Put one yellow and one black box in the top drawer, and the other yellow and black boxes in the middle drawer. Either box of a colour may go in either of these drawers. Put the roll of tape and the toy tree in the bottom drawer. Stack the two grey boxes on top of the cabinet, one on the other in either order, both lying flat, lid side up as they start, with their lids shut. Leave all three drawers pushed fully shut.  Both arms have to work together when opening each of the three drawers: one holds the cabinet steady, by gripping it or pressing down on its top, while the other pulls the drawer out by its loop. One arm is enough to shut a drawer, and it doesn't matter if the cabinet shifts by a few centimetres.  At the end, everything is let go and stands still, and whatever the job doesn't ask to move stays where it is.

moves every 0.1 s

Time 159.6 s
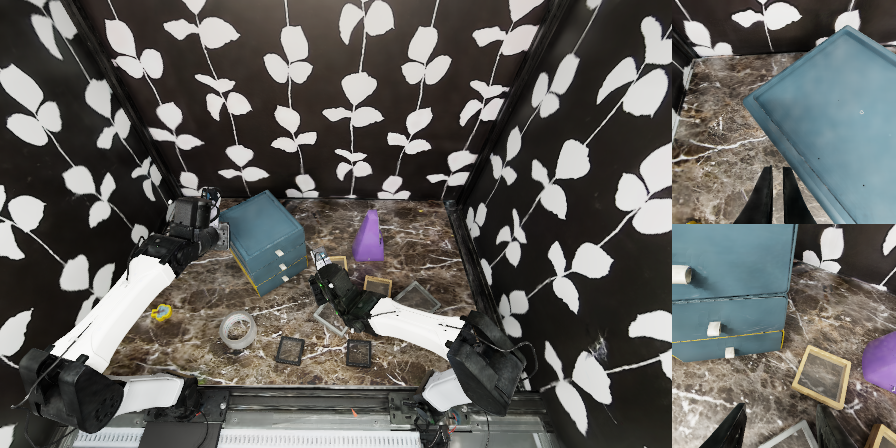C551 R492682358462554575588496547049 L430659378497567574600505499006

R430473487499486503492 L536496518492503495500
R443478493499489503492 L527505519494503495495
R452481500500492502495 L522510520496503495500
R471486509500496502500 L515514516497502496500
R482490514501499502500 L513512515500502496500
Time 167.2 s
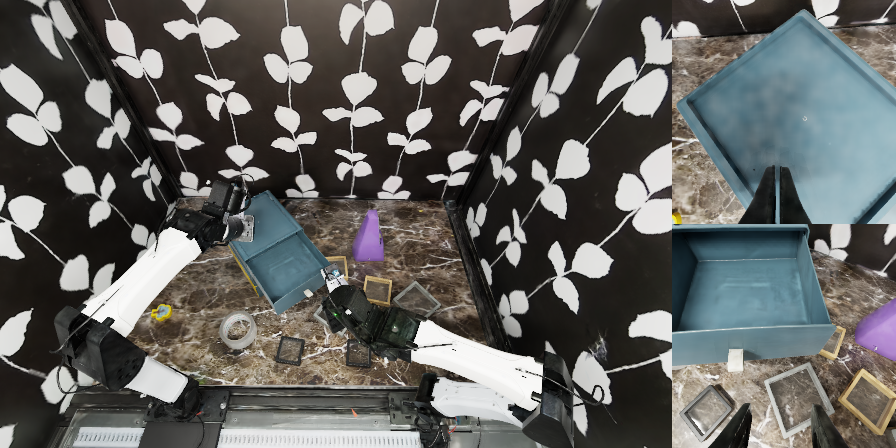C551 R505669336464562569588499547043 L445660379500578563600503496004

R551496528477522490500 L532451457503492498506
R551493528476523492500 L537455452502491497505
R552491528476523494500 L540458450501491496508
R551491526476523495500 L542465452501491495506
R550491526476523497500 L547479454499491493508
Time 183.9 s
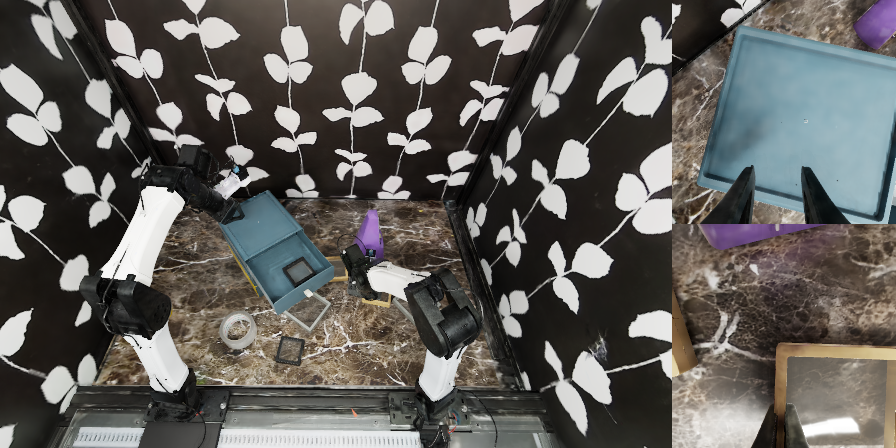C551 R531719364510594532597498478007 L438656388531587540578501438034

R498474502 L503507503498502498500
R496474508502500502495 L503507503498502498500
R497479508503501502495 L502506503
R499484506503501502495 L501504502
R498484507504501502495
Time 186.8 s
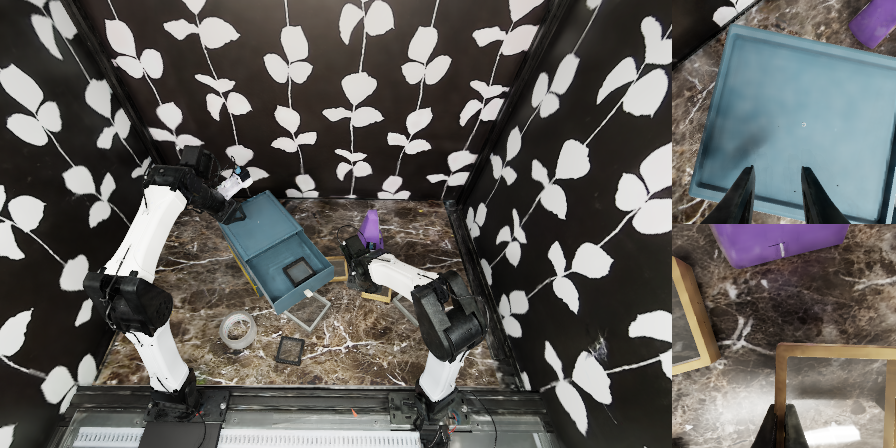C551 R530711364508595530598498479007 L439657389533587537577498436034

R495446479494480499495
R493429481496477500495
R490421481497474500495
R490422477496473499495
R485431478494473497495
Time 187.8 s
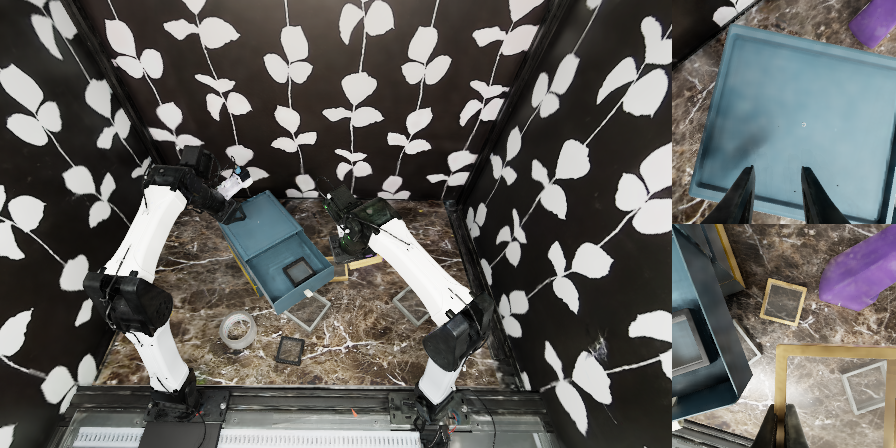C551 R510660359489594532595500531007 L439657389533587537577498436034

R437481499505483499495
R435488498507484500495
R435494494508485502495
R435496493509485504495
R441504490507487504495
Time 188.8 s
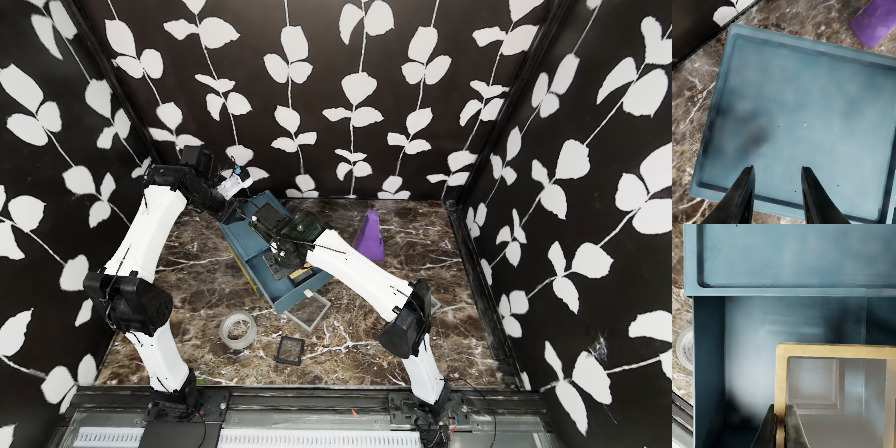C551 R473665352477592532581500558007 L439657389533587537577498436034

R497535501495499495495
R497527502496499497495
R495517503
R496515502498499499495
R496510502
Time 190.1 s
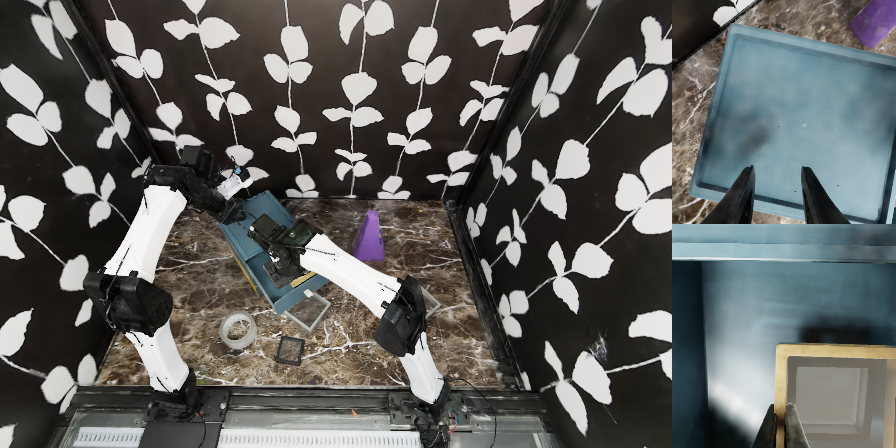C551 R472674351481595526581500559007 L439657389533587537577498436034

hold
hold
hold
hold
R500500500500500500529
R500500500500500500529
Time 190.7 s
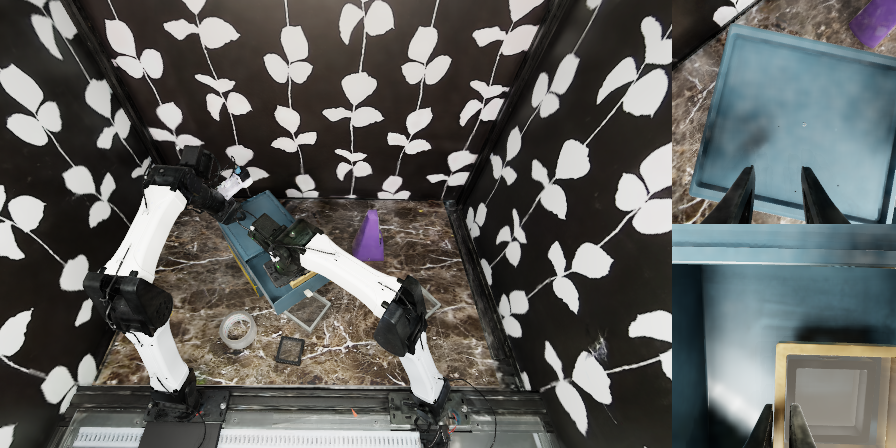C551 R472674352481594527580500560023 L439657389533587537577498436034

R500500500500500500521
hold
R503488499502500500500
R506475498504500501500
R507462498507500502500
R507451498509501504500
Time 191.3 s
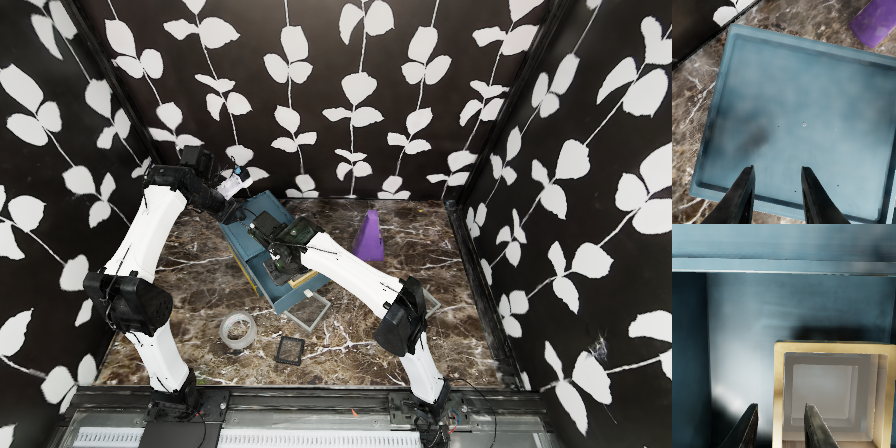C551 R472671352480594529580499559034 L439657389533587537577498436034

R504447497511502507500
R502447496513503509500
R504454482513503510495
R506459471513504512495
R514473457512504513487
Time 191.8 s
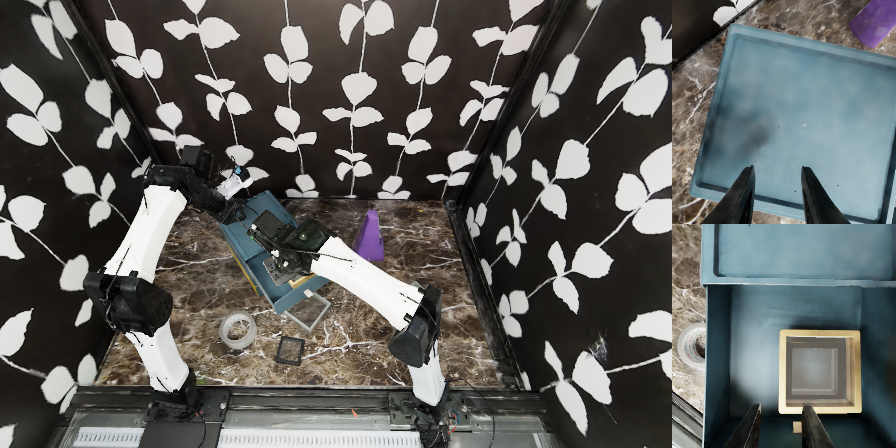C551 R473661348475589538581498559030 L439657389533587537577498436034

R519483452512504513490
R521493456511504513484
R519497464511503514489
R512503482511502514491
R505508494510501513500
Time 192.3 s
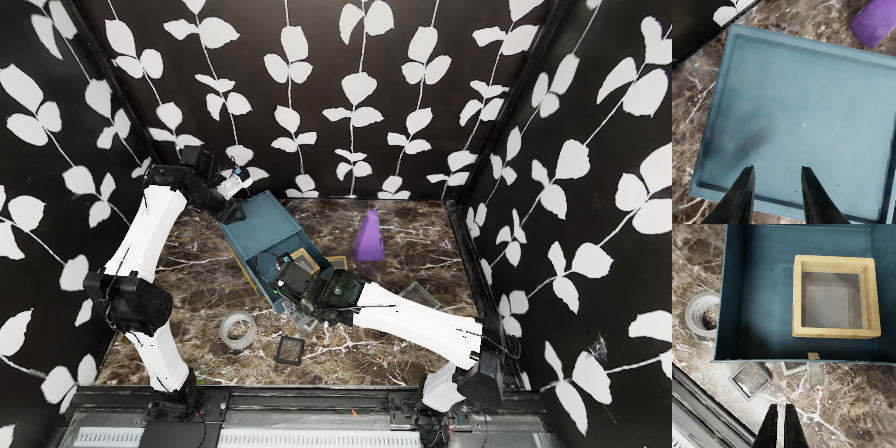C551 R485665329468583545580498560005 L439657389533587537577498436034

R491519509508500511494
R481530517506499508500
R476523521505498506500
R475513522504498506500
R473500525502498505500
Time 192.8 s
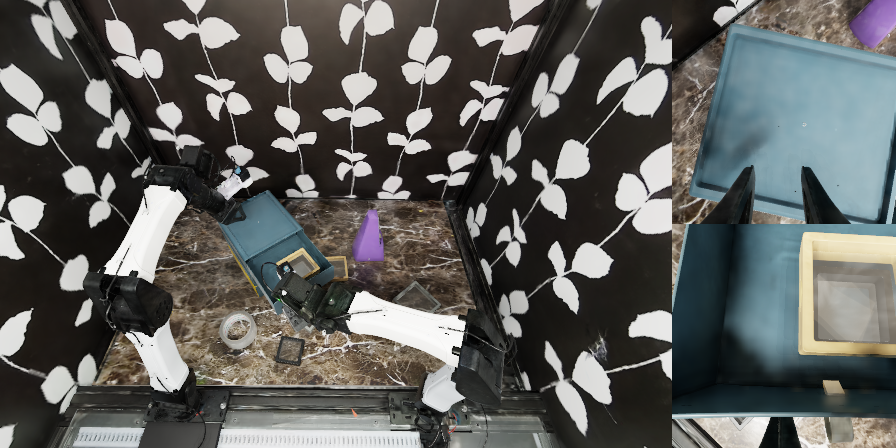C551 R481678334466581547580498561000 L439657389533587537577498436034

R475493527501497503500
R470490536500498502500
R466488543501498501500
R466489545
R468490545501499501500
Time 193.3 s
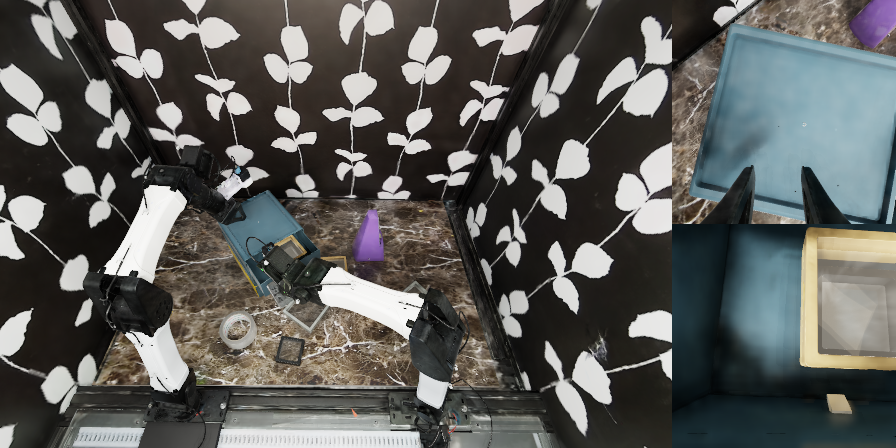C551 R469680349466583545579498561000 L439657389533587537577498436034

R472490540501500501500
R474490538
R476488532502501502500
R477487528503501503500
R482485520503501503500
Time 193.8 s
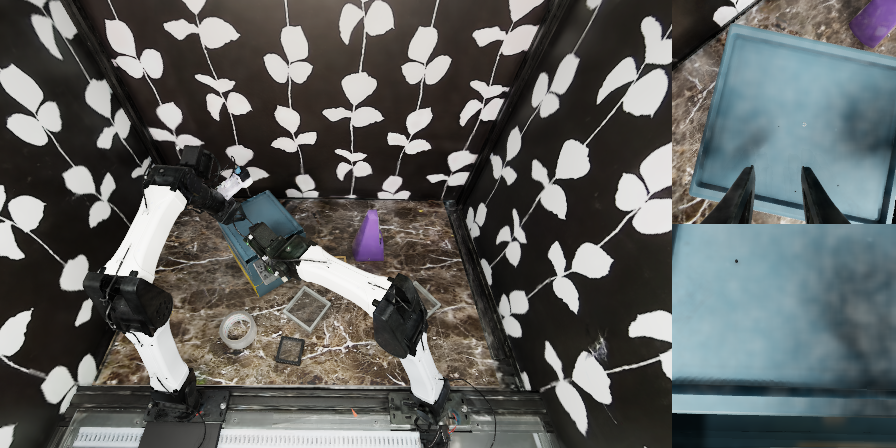C551 R459679363467582546580499560000 L439657389533587537577498436034

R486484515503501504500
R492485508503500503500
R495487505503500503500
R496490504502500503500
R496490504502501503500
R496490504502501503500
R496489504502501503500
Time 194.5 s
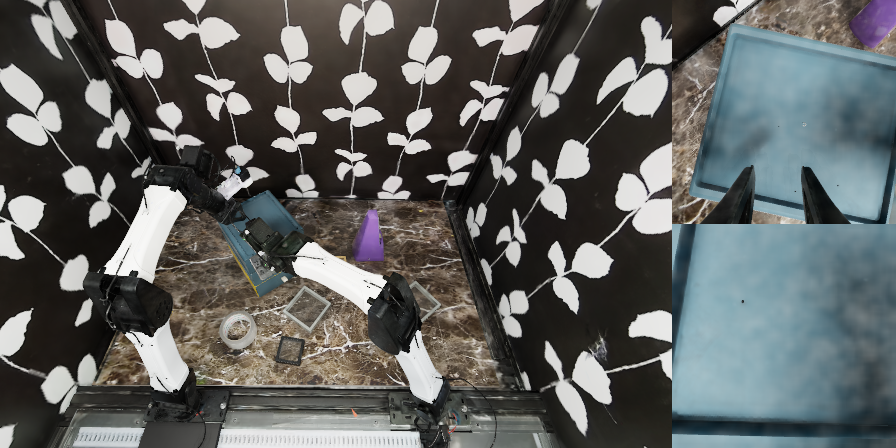C551 R457678365466581547580499560000 L439657389533587537577498436034

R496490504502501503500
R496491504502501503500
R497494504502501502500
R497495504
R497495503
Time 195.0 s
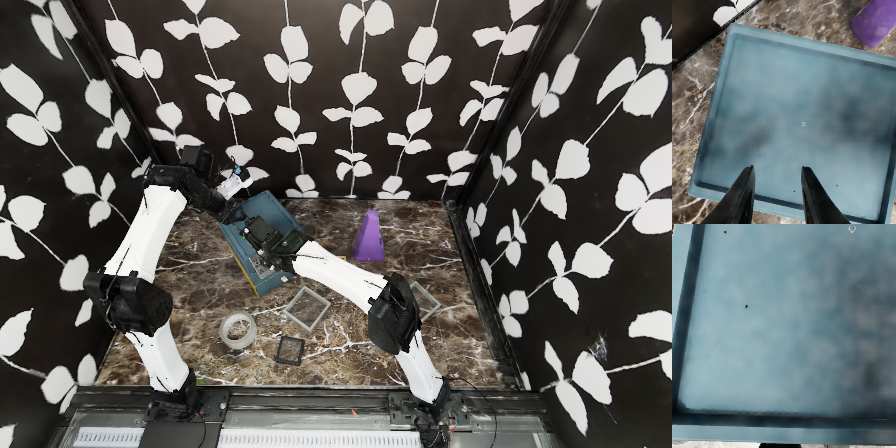C551 R457677365465581547580499560000 L439657389533587537577498436034

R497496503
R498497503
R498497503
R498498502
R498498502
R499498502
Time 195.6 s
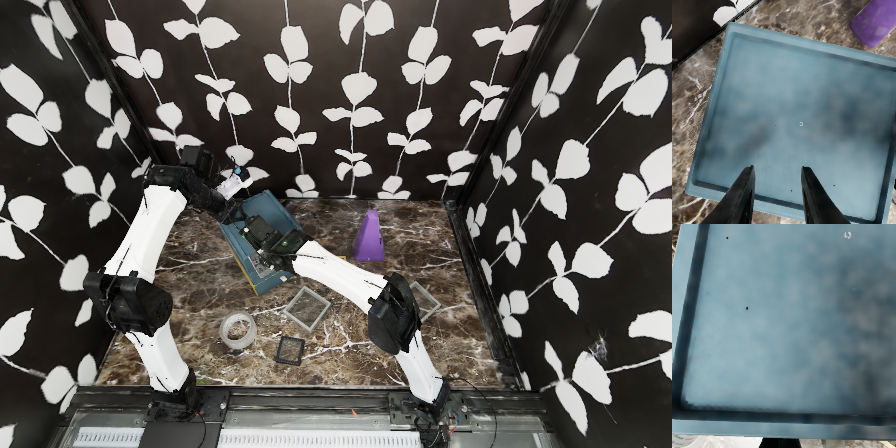C551 R457676366465580548580499560000 L439657389533587537577498436034

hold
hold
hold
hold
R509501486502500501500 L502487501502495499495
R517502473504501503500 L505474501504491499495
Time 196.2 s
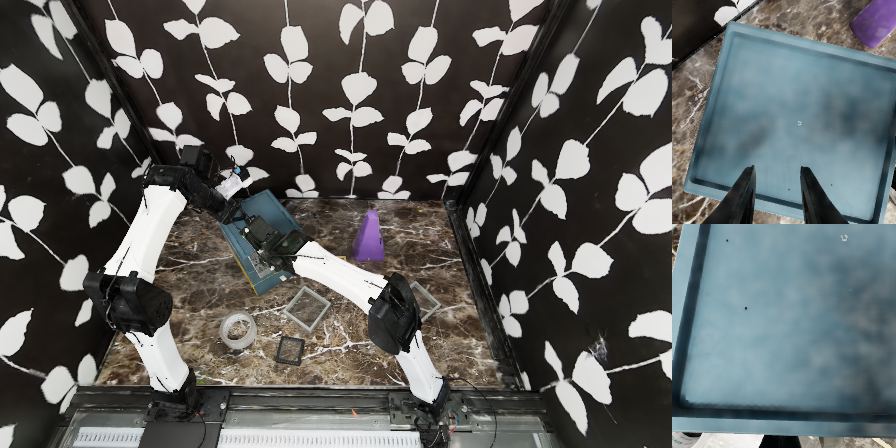C551 R456676366464579549580499559000 L439657389533587538577498437033

R522503471509501507514 L507476505508487497474
R520496471514499512507 L508486509511486495477
R515492484524499520514 L507512507508491496482
R514495496530500525507 L505528509506496498494
R517515499529500523520 L505535510504499499500
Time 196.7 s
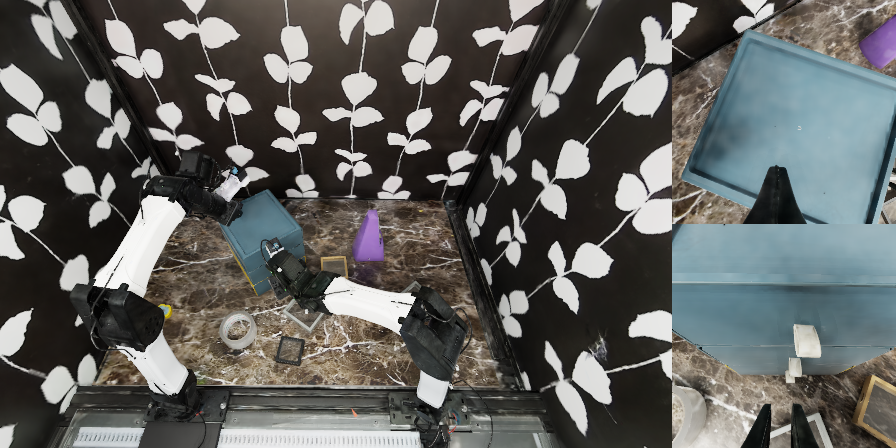C551 R468683359455560567583499556019 L440658388530583547584500446000

R516529498527499520514 L505536510502500499500
R513529499520498514515 L504530506502500500500
R509524503514498509508 L504524503501501500500
R497507510508498505506 L503515501
R493498512503498502500 L503515499499501500500
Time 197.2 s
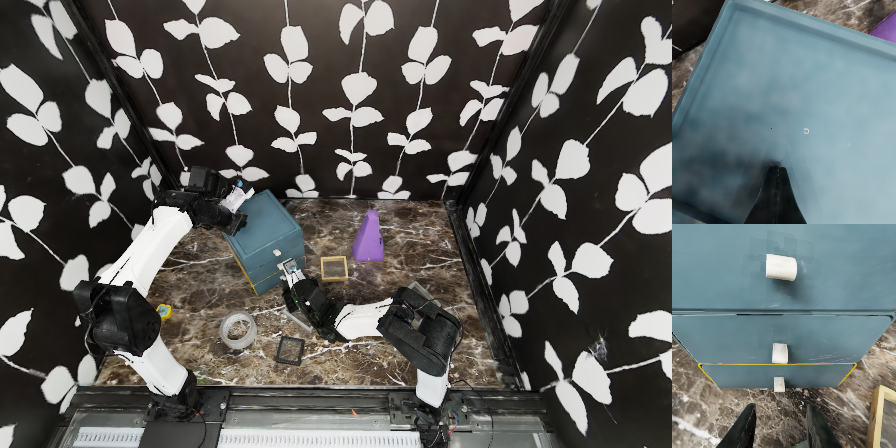C551 R471694361449538577583500555037 L440668389530583547585500447000

R495498507 L503515498
R496501501499497498500 L503515498497501500500
R500511495497496495500 L503515497497501500500
R502517492496496494500 L503515497496501500500
R503517492496496493500 L504515496496501500500
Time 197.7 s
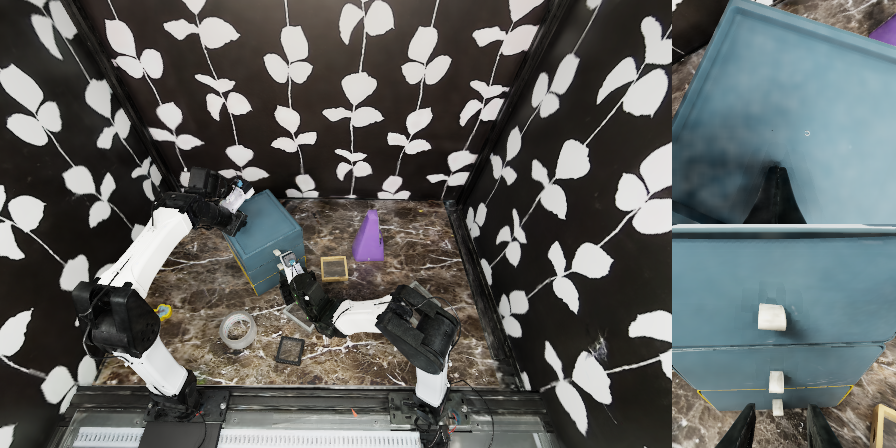C551 R469689364448533579584502554038 L440668389530582548584500447000

R503517492496496493500 L504515496496501501500
R503517493496497494500 L503514496496501501500
R503515494496498495500 L502514496495500501500
R504512495497498496500 L502514496495500501500
R504509496498499497500 L502514496495500501500
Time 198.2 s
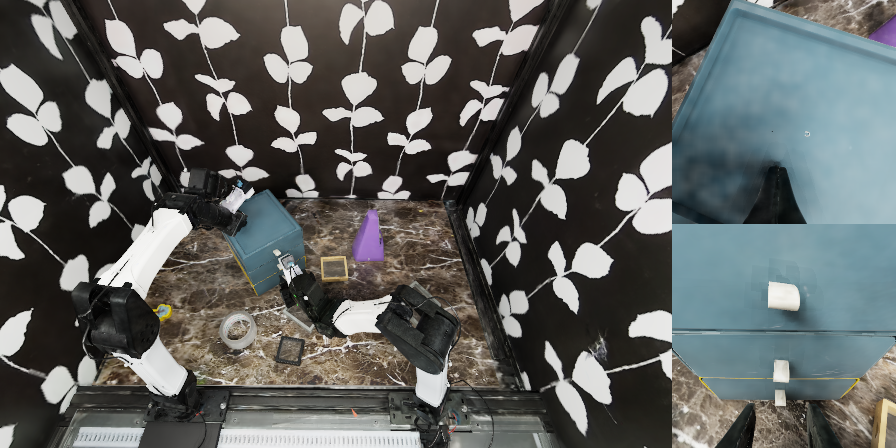C551 R469692362447538576582500557038 L440668389530582549584501446000

R503506497 L502514496495500501500
R502502499 L501514496495500501500
L501514496495500501500
R500498501 L501514496495500501500
R500497501 L501514496495500501500
R500497501 L501514496495500501500
R500497501 L501514496495500501500
R500497501 L501514496495500501500
R500497501 L501514496495500501500
R500497501 L501514496495500501500
R499497501 L501514496495500501500
R500498500 L501514496495500501500
R500498501 L501514496495500501500
R500498501 L501514496495500501500
R500498500 L501514496495500501500
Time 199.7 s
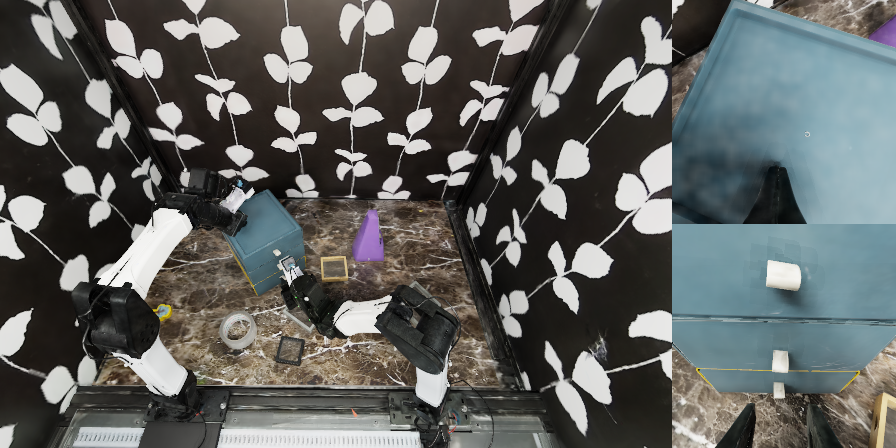C551 R470694362448539576582499557038 L440668389530582549584501446000

L501514496495500501500
L501514496495500501500
L501514496495500501500
R494504508499501499500 L501514496495500501500
R488508516498502498500 L501514496495500501500
R484508520498502498500 L502514496495500501500
R483508520498501498500 L501514496495500501500
R487506516 L501514496495500501500
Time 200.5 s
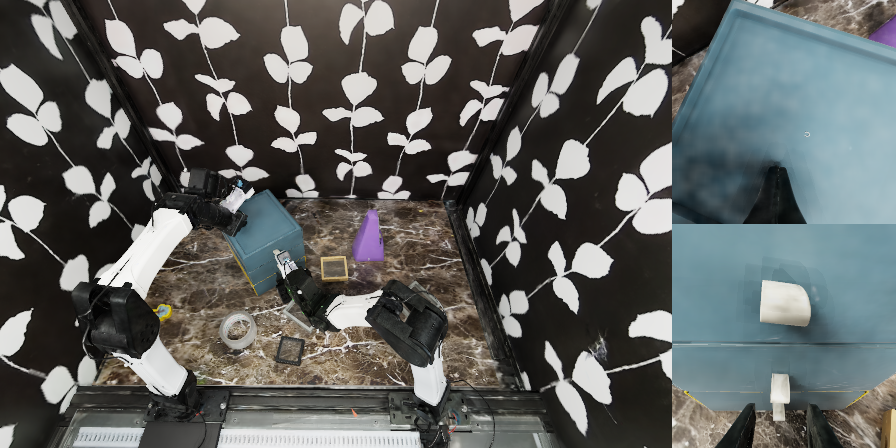C551 R466694367449539577583499556038 L440668389530582549584501446000

R488504514 L501514496495500501500
R489503511 L501514496495500501500
R490503509499499499500 L501514496495500501500
R492502505499499499485 L501514496495500501500
R494501503500499500485 L501514496495500501500
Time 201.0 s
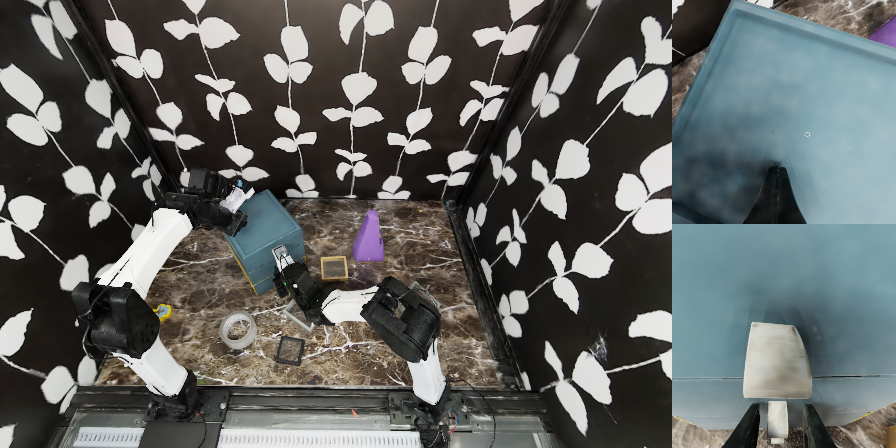C551 R464693371450538577584500555028 L440668389530582549584501446000

R495501502500499500469 L501514496495500501500
R495501502500499500477 L501514496495500501500
R496501503500499499488 L501514496495500501500
R496501503500499499488 L501514496495500501500
R496501503500499499488 L501514496495500501500
R497498501500500500490 L501514496495500501500
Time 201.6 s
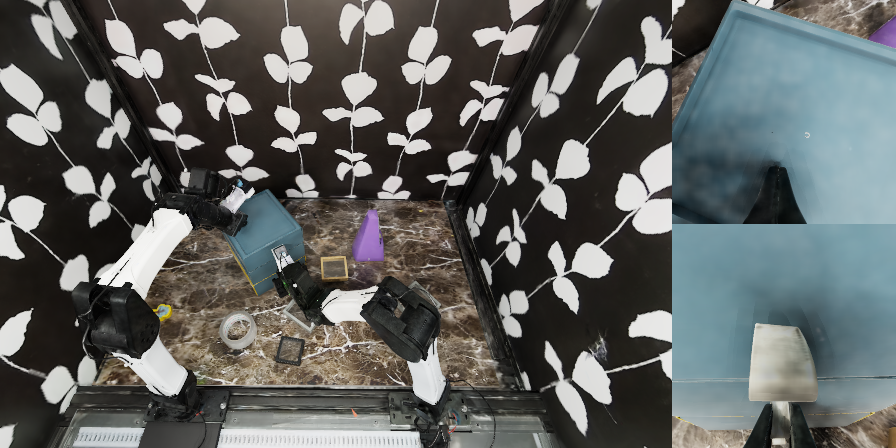C551 R464693371449538577583500555013 L440668390530582549584501446000

R500494498501500501490 L501514495495500501500
R504493492502501502490 L501514495494500501500
R508492487502502502490 L501514495494500501500
R517493478502502503490 L501514495494500501500
R525493470502504503490 L501514495494500501500
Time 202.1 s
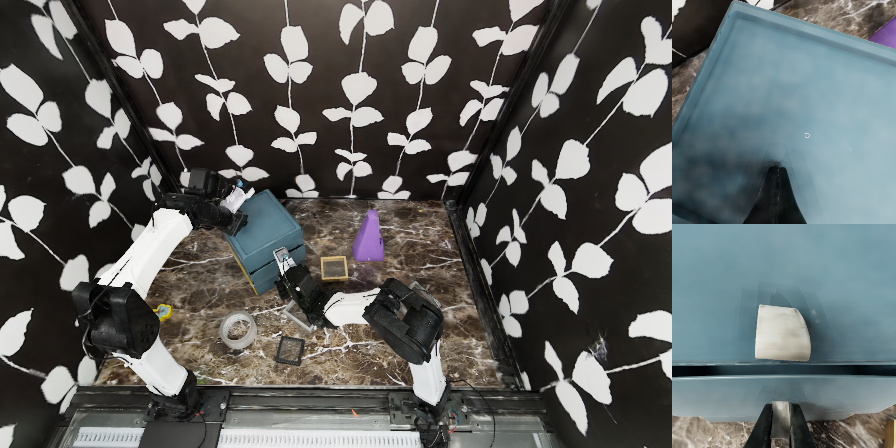C551 R465693369449538577583500556013 L440668390530582549584501446000

R531494462501504502490 L501514495494500501500
R534495458501505502490 L501514495494500501500
R535497456501505502490 L501514495494500501500
R536499455500505501490 L501514495494500501500
R534501459500504500490 L500514495494500501500
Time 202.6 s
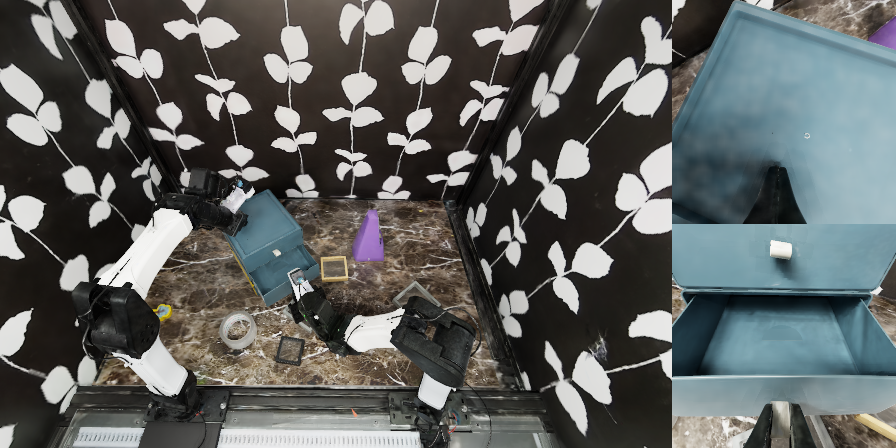C551 R477693351449537578584500555013 L440668390530582549584501446000

R532504462499504499490 L500514495494500501500
R528504468499503498490 L500514495494500501500
R525504471499503498490 L500514495494500501500
R519504477499501498490 L500514495494500501500
R514503482 L500514495494500501500
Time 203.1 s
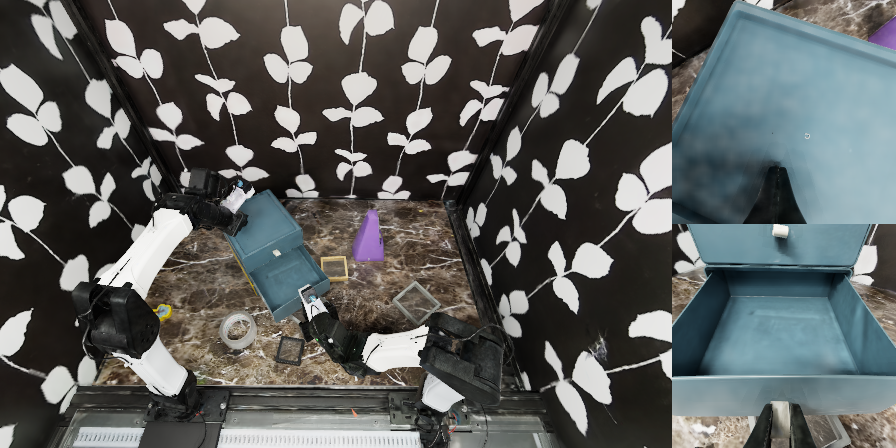C551 R484693340450537578584500554013 L440668390530582549584501446000

R509503489499500499532 L500514495494500501500
R506503492499500498532 L500513495495500501500
R510503490499500498525 L500513496495500501500
R514504486499501497500 L500513496495500501500
R516500483 L500513495495500501500
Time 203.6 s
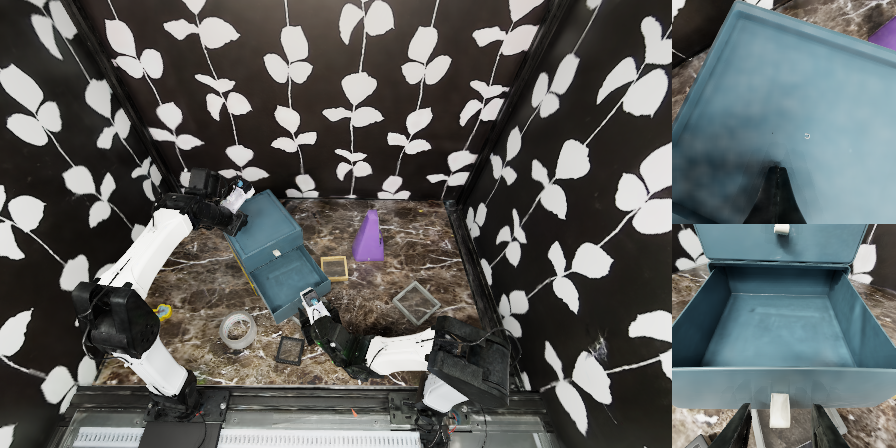C551 R486693338450538578584499555043 L440668390530582549584501446000

R515498481 L500513495495500501500
R513497484499500499500 L500513495495500501500
R511499486499500500500 L500513495494500501500
R510503490 L500513495494500501500
R508506492 L500513495495500501500
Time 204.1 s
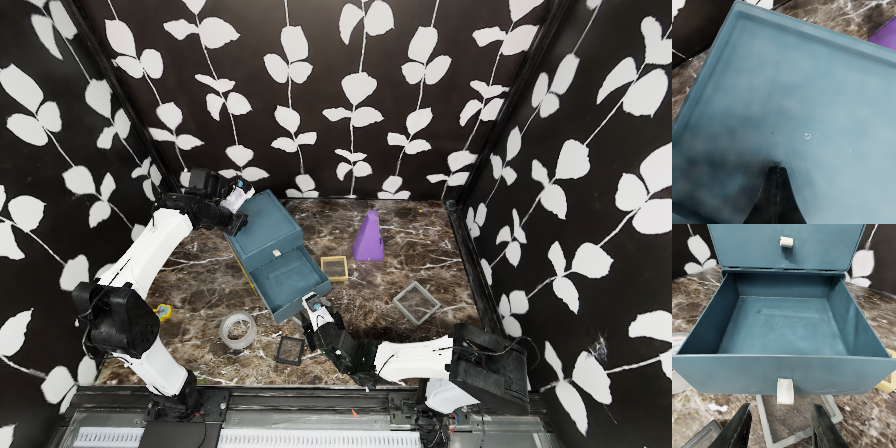C551 R487690334449537578583499555043 L440668390530582549584501446000

R508507494 L500513496495500501500
R508506494 L500513496495500501500
R508506494 L500513496495500501500
R507505494 L500513496495500501500
R506504496 L500513495495500501500
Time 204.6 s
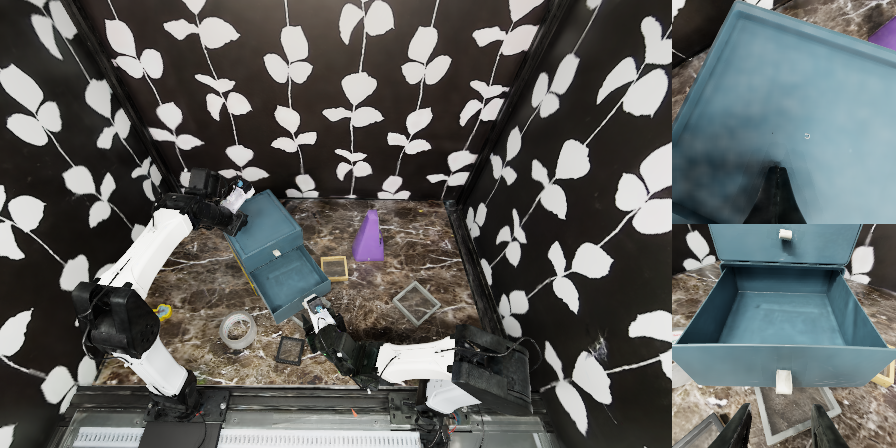C551 R489691333449538577583499555043 L440668390530582549584501446000

R503502498 L500513495495500501500
R502501499 L500514495495500501500
L500513495495500501500
L500514495494500501500
L500514495494500501500
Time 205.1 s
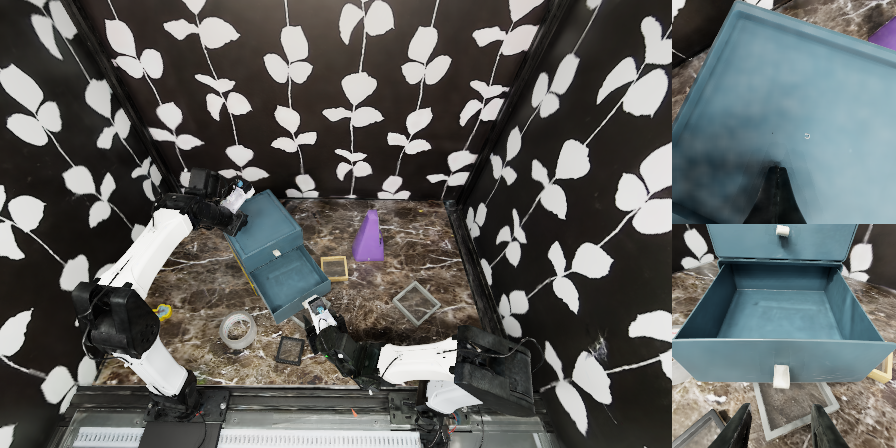C551 R489691332450538578584499555043 L440668390530581549584501446000

L500513495494500501500
L500513496495500501500
R510499494498500497500 L499490488491506502500
R520498488496500495500 L499468481487512502500
R526499496495499494500 L501455480489517502500
R527504507493498493500 L505447481497520501500
R532511524491499492500 L506458465501521501514
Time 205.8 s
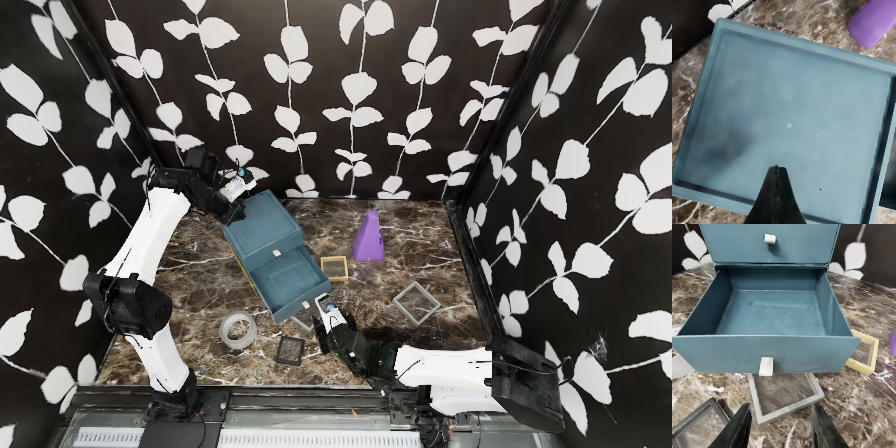C551 R497688332451541577584501554043 L441657387534587536576498435001

R536512535490500492500 L508469452502521502506
R540514543489502492500 L509485438502521504506
R541517548488503492500 L510486429505521504500
R536513548490506494500 L513489424506521504506
R529505548493508497500 L512492427507519504500
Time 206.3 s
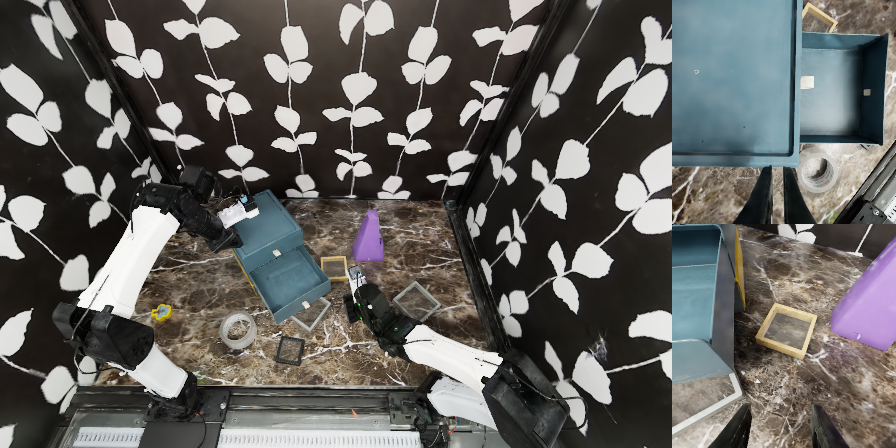C551 R518694352469556577592499538043 L444658361535591522559497419009

R512501541496506500500 L512500432507518505508
R501501537498504501500 L512507436507517505506
R500500529499502501500 L516512442507517505509
R504496525501502501500 L519515448508516504506
R503491519503500502500 L525521457509517503510
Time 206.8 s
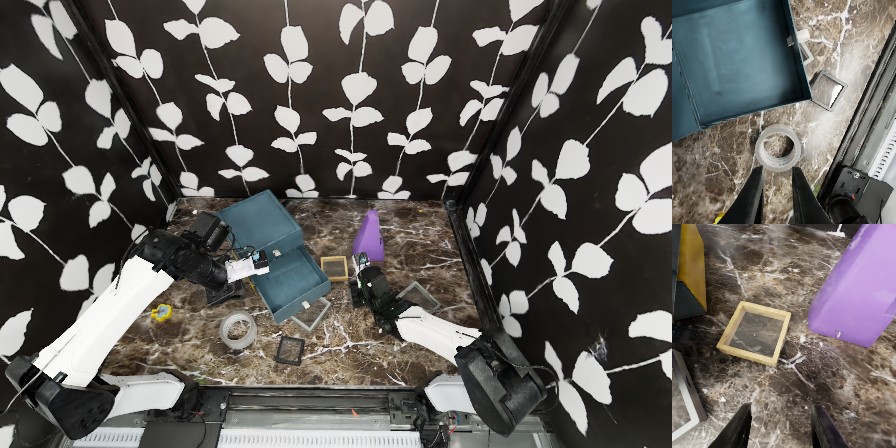C551 R523698362477562575595499530043 L451667330532594511534499406022

R498489515504499502500 L529527463510517502507
R494490511503498502500 L535538473508518501510
R494490510503498502500 L541546481507519501507
R494491510503498502500 L545549486507520500510
R494491510503498502500 L548548487507521498507
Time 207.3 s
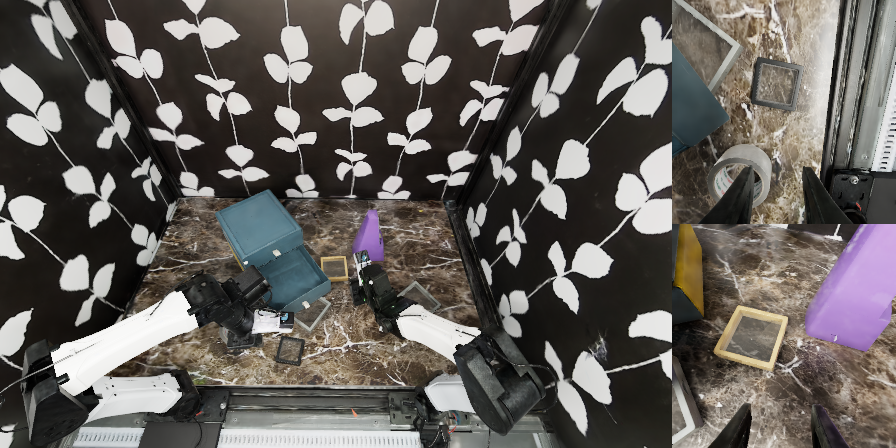C551 R523698363476561576595499530043 L460688313523597500505499400036

R496492509503498501500 L544544490506519499508
R498494506 L540541493504517500500
R499497503 L527529499503512500500
L515520502503507501500
L510504505504504498500
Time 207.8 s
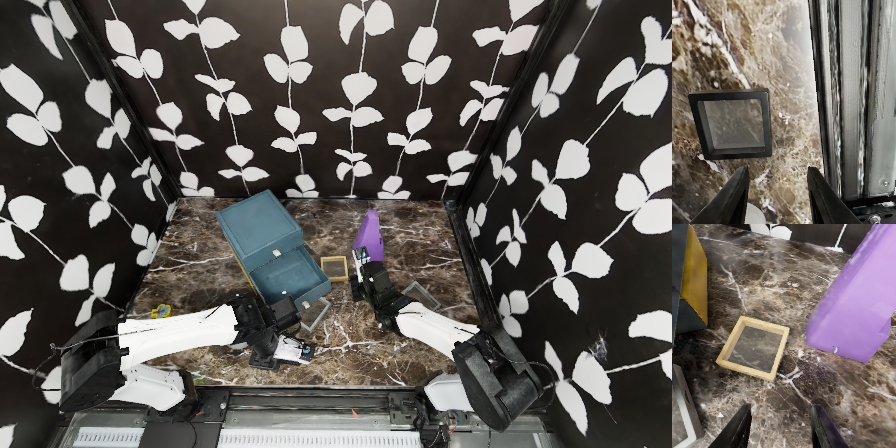C551 R522696365474558577595499532043 L468708306512599493484495401043

L510497507504502496500
L510493507504502495500
L509493507504501495500
L508493506503501496500
L508493506503501496500
